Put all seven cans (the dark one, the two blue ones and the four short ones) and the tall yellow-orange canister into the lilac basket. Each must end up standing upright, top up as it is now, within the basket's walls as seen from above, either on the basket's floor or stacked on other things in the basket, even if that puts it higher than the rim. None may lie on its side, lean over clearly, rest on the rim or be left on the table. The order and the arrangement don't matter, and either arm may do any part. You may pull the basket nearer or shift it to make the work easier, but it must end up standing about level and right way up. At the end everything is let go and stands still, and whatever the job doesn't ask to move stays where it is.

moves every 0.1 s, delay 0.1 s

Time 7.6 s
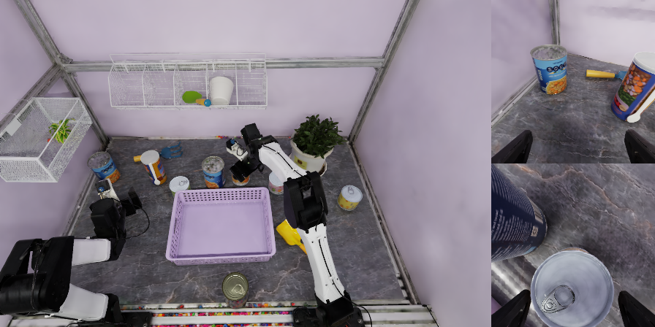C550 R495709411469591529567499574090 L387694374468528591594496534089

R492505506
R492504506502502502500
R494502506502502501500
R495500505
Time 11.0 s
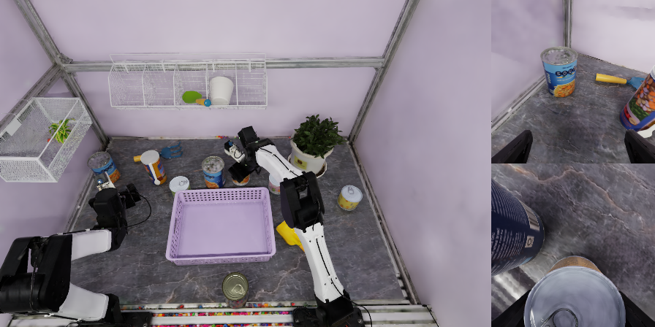C550 R493713412469590530569499573077 L383690380456533583587496548089

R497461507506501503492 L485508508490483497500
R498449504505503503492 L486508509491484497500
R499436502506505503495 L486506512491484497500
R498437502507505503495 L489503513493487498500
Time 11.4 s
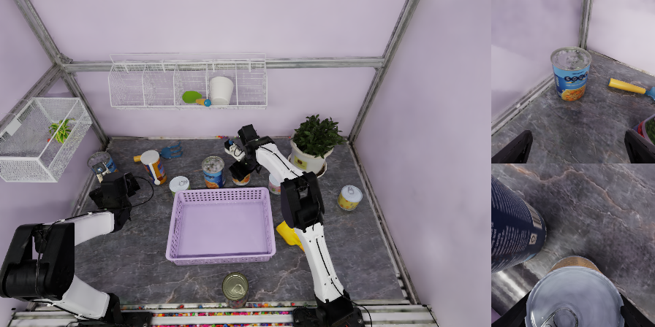C550 R493708411470591530570499572075 L379691385445541573579497561089

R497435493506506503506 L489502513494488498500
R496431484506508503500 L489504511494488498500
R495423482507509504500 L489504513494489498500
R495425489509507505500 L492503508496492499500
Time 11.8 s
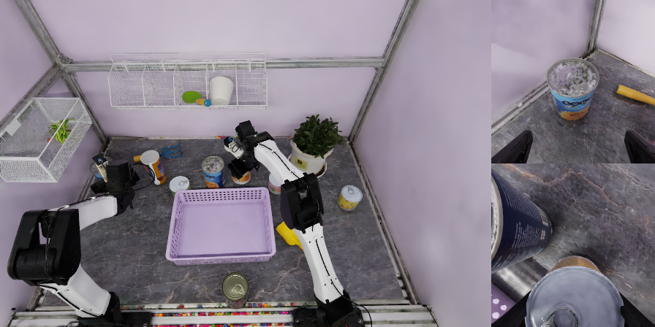C550 R493704408474592528573499568075 L377691390440545566574498568089

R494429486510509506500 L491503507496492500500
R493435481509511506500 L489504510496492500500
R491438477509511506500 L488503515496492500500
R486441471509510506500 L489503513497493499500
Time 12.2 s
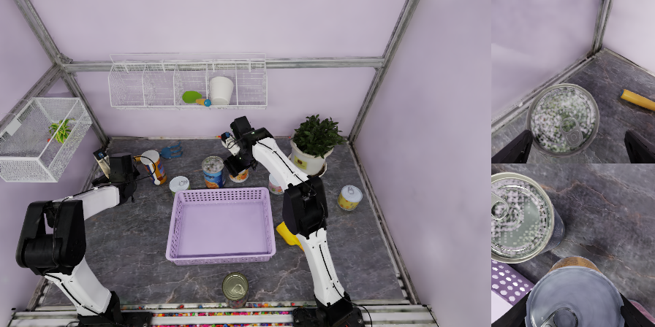C550 R490693402476592532578499563075 L375692395437548562570500572089

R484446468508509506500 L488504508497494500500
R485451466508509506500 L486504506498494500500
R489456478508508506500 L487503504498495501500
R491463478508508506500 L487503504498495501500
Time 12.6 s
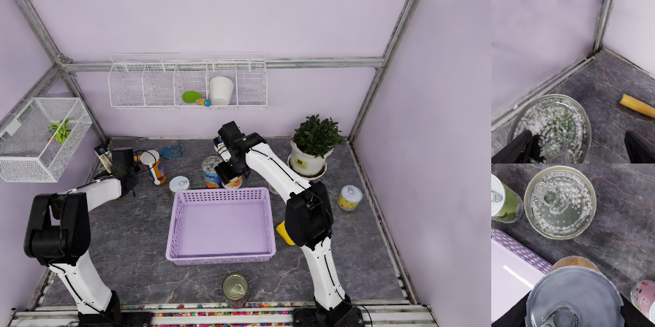C550 R484688389477592532580499559075 L374693399436549559568500573089

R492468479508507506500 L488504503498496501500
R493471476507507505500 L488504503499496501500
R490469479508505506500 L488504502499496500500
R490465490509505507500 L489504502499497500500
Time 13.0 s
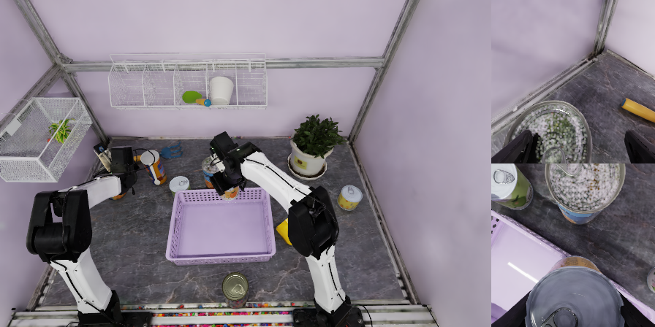C550 R482689379480593530583499556075 L372693400435549558567500574089

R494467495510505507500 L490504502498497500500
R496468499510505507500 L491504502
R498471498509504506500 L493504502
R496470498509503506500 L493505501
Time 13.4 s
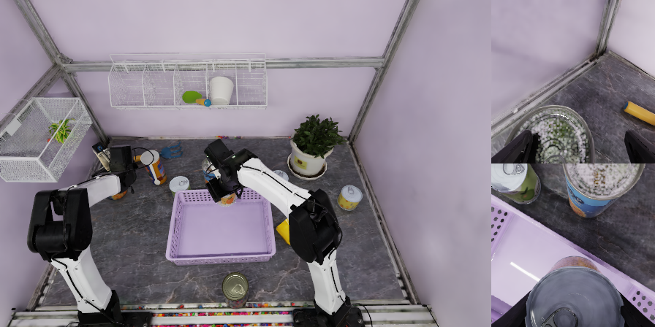C550 R480690374481593531584499555075 L371693401435549557566500575089

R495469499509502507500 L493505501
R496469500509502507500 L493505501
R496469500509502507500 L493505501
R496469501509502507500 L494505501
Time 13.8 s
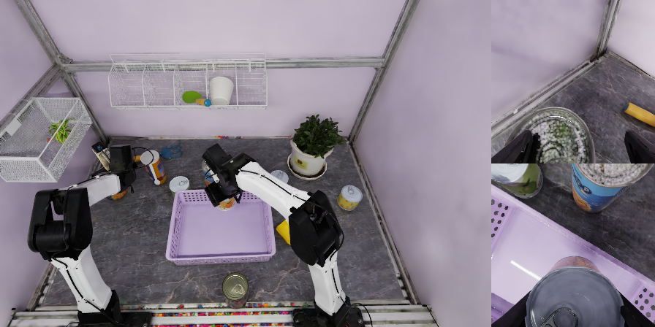C550 R480692371481594530584499555075 L370693401434549557566500575089

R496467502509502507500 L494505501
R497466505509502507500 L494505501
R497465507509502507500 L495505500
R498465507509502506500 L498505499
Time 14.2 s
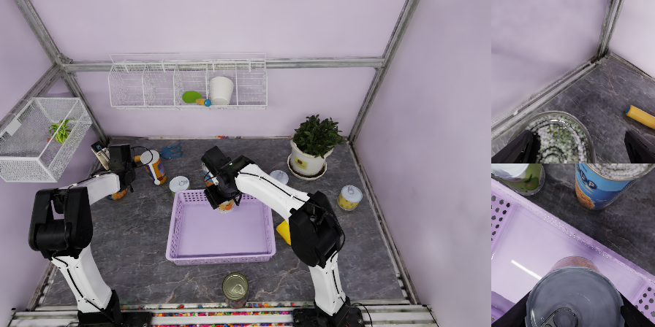C550 R479693370481594530584499555075 L369693402434549556565500576089

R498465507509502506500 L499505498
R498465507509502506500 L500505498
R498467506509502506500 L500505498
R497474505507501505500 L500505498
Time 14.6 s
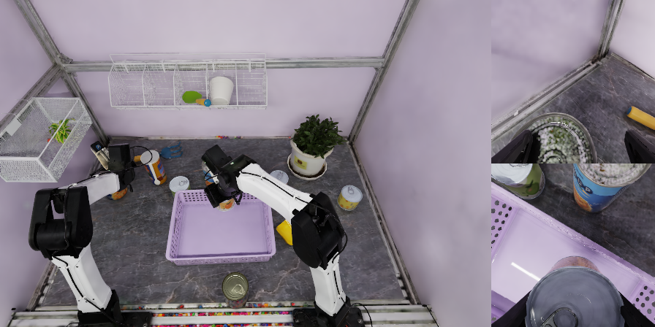C550 R479689370480592533584499554075 L369693402434549556565501576089

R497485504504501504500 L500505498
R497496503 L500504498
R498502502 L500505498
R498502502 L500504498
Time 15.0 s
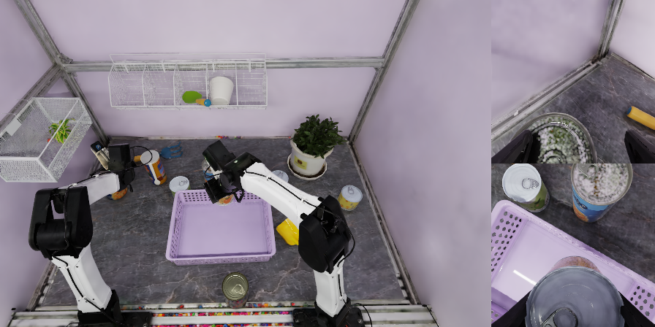C550 R479684371477590538585500553075 L369693402434549556565501576089

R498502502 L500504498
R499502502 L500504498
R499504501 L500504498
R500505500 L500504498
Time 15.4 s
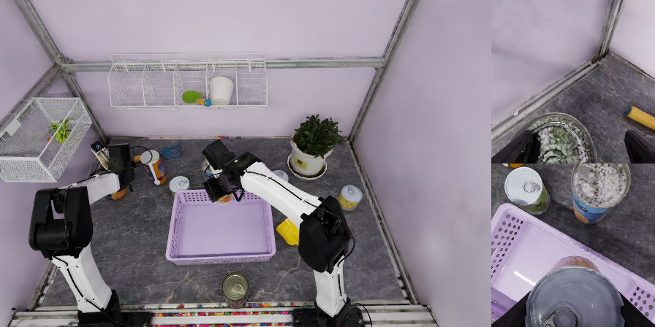C550 R479683372476589538585500553075 L369693402434549556565501576089

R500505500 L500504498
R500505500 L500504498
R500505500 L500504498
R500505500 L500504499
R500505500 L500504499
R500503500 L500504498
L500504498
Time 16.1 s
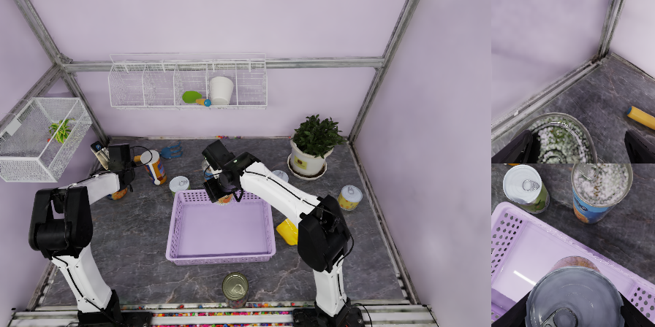C550 R479684372477590538585500553075 L369693402434549556565501576089

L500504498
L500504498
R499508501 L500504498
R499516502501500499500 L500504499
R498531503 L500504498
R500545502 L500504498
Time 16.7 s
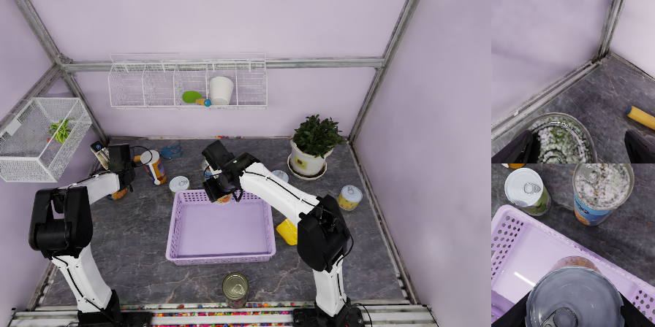C550 R478685372475589539585500553075 L369693402434549556565501576089

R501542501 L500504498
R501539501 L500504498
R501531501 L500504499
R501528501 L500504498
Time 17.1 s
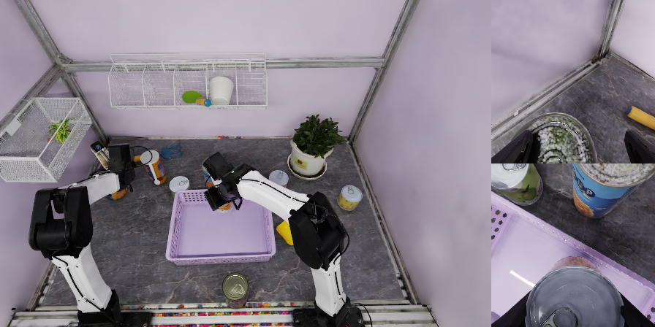C550 R478698372477590537585500553075 L369693402434549556565501576089

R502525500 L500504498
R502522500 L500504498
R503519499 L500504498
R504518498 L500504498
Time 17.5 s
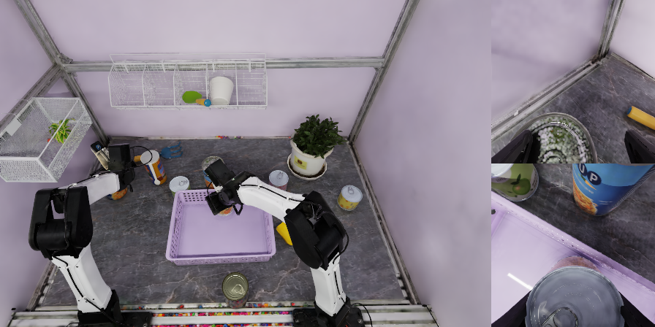C550 R478704372476589538585500553075 L369693402434549556565501576089

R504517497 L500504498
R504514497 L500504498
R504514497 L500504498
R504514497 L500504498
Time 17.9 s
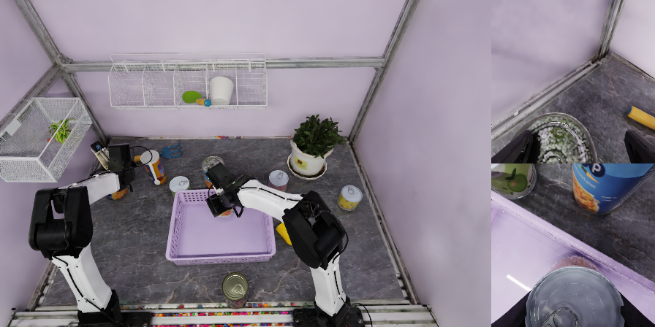C550 R478707372476589539585500553075 L369693402434549556565501576089

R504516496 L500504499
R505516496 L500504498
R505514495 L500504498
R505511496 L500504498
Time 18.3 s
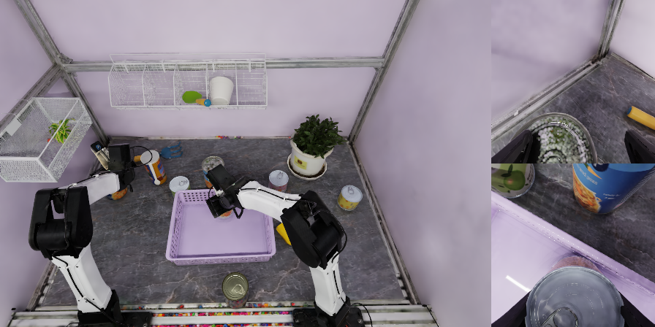C550 R478709372476589539585500553075 L369693402434549556565501576089

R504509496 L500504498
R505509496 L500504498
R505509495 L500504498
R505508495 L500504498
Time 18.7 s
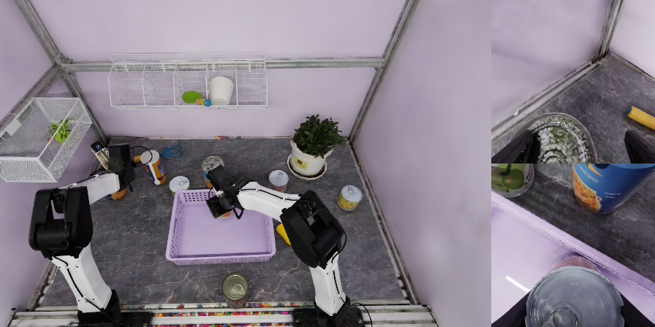C550 R478710372476589539585500553075 L369693402434549556565501576089

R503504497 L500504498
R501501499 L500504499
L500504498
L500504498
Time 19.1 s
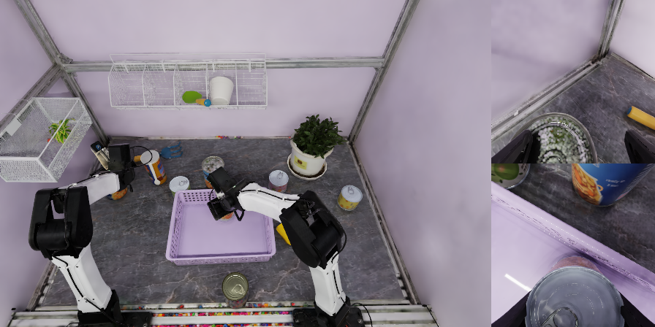C550 R479711371477589538585500553075 L369693402434549556565501576089

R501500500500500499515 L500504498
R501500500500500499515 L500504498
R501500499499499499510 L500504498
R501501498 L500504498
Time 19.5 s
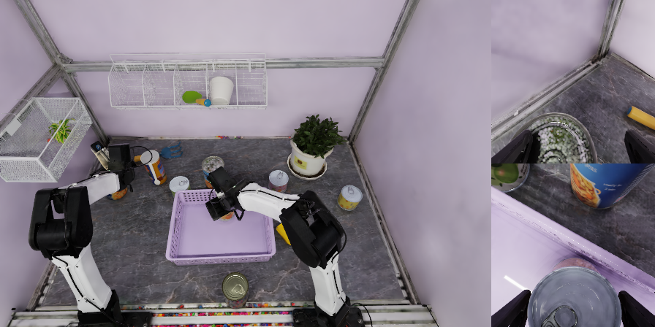C550 R479711372477589539585499553088 L369693402434549556565501576089

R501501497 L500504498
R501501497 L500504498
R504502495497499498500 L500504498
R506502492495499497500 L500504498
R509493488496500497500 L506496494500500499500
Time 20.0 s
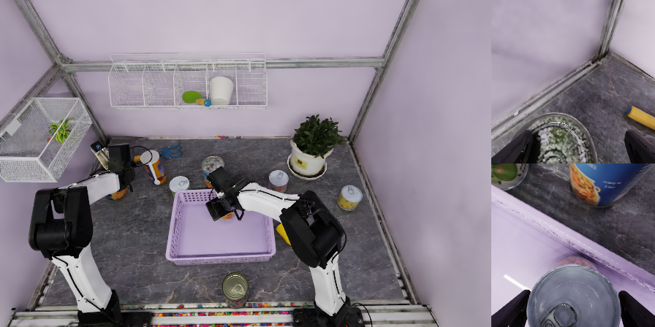C550 R479711371478590538585499552088 L369693402434549556565501576089

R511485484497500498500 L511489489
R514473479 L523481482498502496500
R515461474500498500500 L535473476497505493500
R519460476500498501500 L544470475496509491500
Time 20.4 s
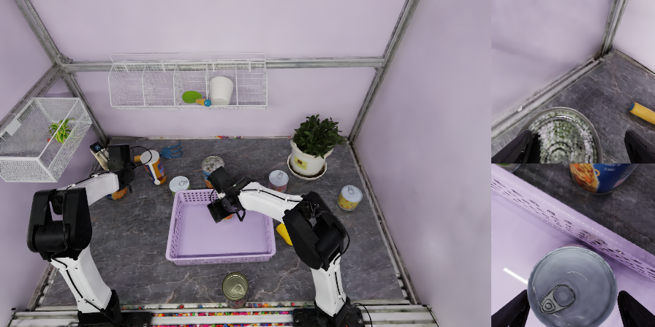C550 R482706367479591536585498553088 L371693398435555553565503576089

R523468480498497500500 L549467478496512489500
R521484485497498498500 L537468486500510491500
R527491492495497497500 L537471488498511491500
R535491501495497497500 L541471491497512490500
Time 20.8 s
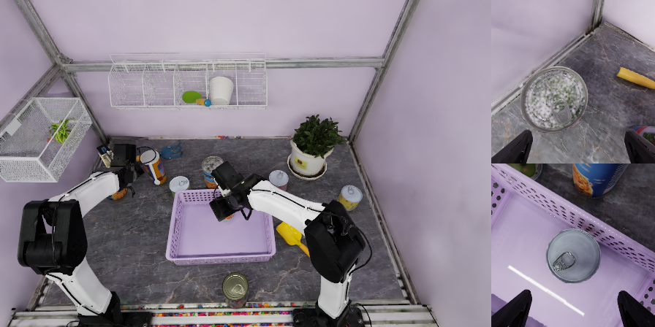C550 R485697364478591536583499555088 L383692390447568551572504569089

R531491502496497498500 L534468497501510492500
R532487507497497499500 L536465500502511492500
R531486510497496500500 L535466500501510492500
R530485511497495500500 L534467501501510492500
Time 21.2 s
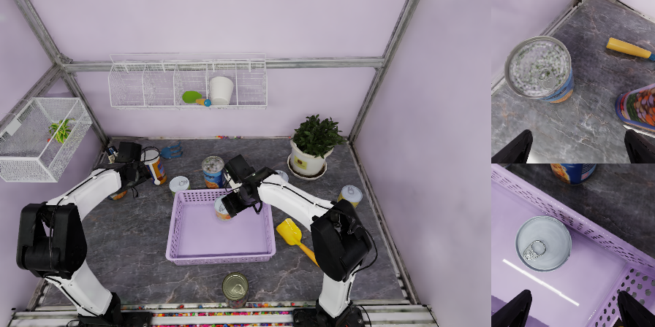C550 R495697367481593532584498555088 L391693387458577547578504562089

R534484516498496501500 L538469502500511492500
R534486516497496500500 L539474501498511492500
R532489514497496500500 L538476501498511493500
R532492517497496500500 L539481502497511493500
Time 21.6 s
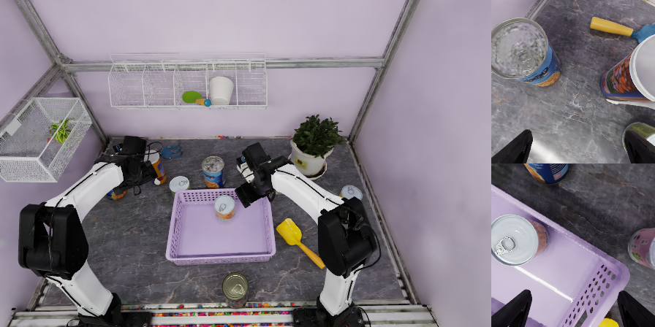C550 R508692375482593531584498555088 L402689385470585543584502554089

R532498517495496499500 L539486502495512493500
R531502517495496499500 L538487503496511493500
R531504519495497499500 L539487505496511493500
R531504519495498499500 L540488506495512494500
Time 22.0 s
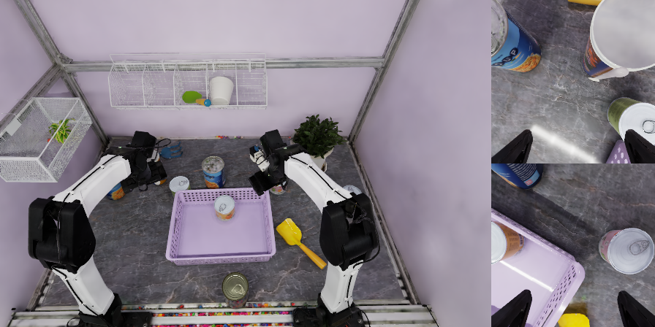C550 R517690382483594530584498555088 L411691384479591535588502547089

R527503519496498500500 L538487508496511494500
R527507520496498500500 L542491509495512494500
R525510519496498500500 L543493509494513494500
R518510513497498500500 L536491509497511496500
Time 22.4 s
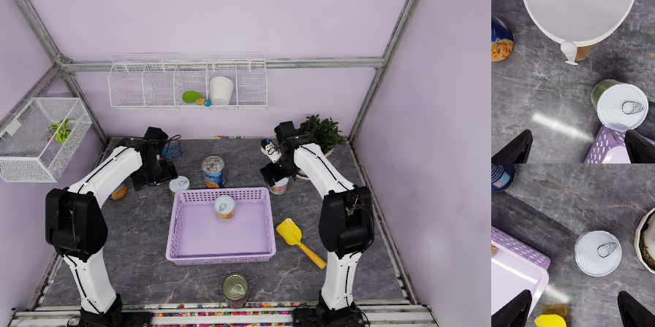C550 R527690391485594529584497554088 L421693385488596525592501539089

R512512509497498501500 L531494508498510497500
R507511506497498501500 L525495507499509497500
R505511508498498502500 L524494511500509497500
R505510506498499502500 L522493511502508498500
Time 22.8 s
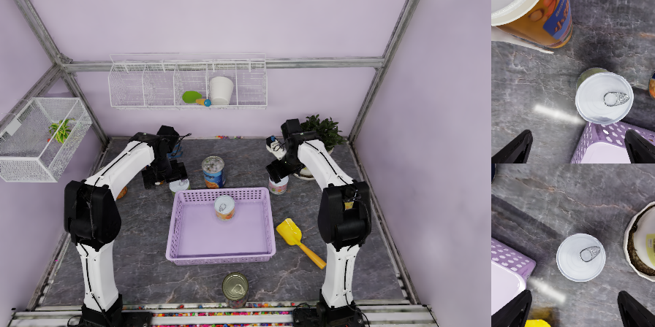C550 R531693395486595529584496554088 L428696386493598516594502534089

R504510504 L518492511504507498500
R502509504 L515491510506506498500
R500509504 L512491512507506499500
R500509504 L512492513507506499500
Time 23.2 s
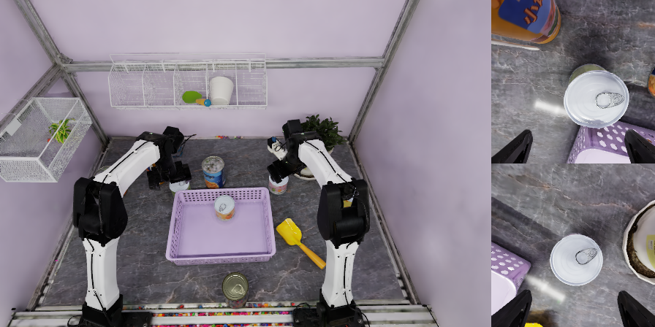C550 R532695396486595527584497554088 L431699386494599512595502531089

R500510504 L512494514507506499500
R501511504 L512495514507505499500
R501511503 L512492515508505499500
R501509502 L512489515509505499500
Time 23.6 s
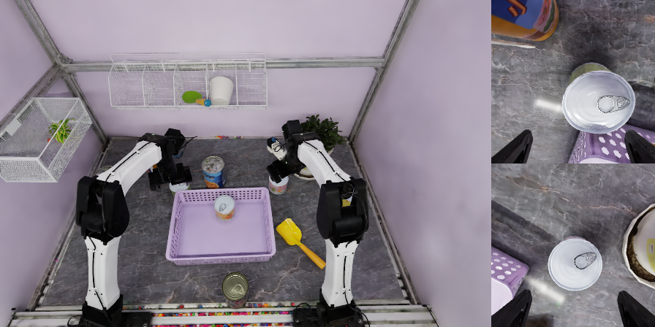C550 R532696397486595528584496554088 L431702386494599509595503530089

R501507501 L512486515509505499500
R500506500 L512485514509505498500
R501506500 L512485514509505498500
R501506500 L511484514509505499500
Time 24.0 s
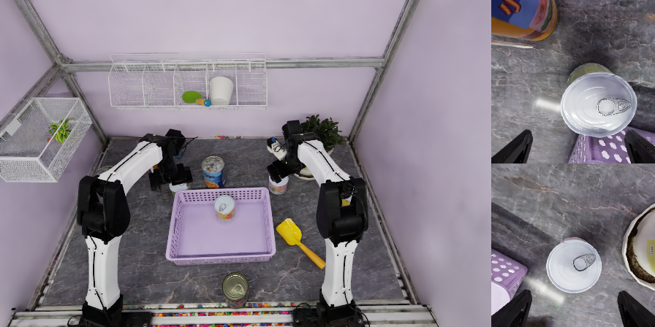C550 R532697398486595528584496554088 L432703386494599509595503530089

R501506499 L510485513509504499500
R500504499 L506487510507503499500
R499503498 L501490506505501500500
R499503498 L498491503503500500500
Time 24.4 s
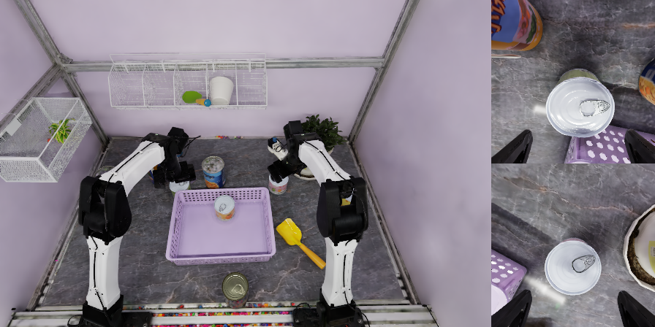C550 R533697398484595528584498555088 L435702389496599514597500526089

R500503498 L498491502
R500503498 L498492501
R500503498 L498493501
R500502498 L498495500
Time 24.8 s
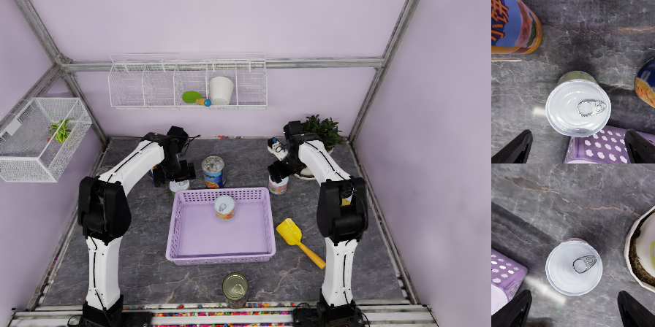C550 R532698398484595527584499555088 L435700390496599517597499526089

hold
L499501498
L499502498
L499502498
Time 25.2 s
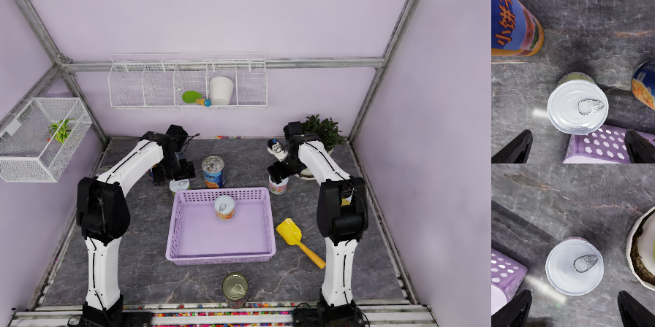C550 R532698398484595527584499555088 L435699390496598518597499526089

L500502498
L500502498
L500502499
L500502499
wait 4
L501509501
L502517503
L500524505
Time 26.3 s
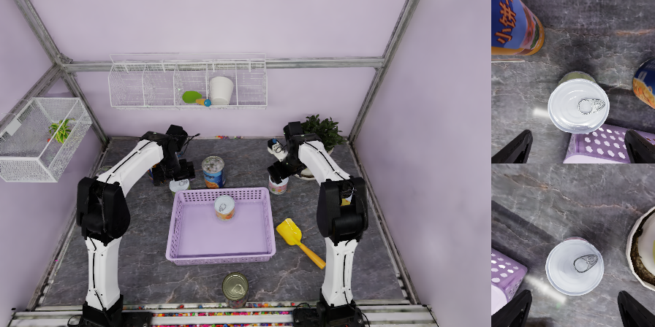C550 R532698398484595527584499555088 L435699390496598517597499526089

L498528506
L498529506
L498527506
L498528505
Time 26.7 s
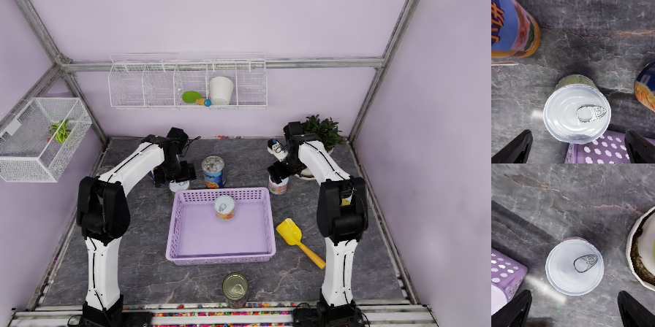C550 R532698398484595527584499555088 L435702391497598519597498526089

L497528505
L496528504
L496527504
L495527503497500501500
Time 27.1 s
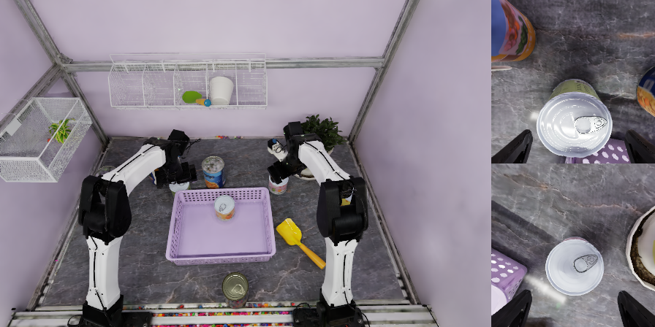C550 R532698398484595527584499555088 L435706392497598519597498526089

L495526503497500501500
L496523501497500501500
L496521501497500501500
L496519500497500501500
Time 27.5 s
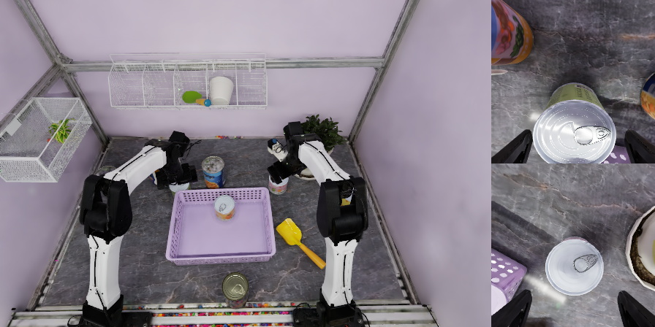C550 R533698398484595527584499555088 L435708393497598519597498526089

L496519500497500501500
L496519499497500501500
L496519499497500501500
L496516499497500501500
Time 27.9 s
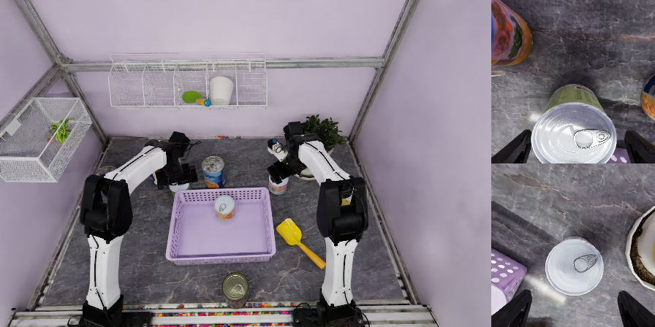C550 R533698398484595527584499555088 L435710393497598518597498526089

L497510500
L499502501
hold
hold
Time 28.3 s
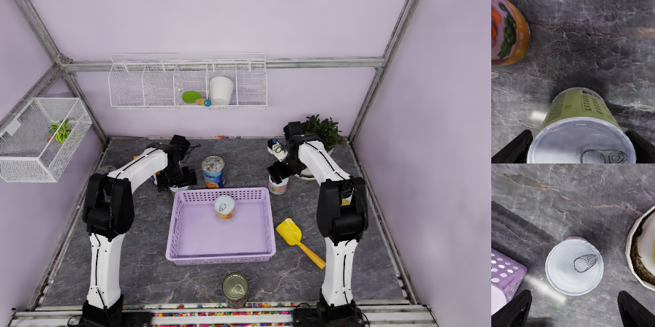C550 R533698398484595527584499555088 L434713393496599517597499526089

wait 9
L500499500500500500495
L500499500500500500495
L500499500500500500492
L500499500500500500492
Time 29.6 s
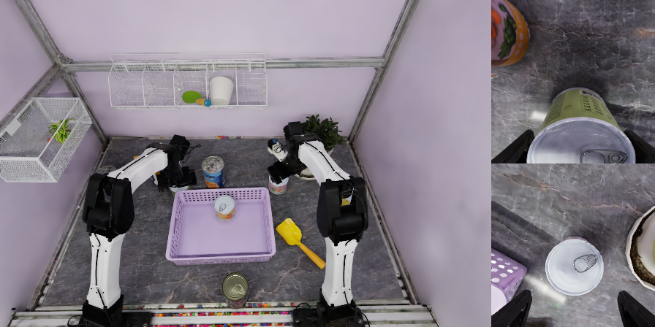C550 R533698398484595527584499555088 L434713393496599517597499526084

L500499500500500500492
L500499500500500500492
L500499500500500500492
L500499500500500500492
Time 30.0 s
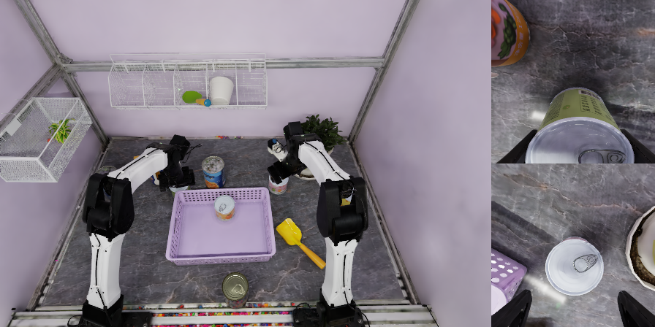C550 R533698398484595527584499555088 L434713393496599517597499526074

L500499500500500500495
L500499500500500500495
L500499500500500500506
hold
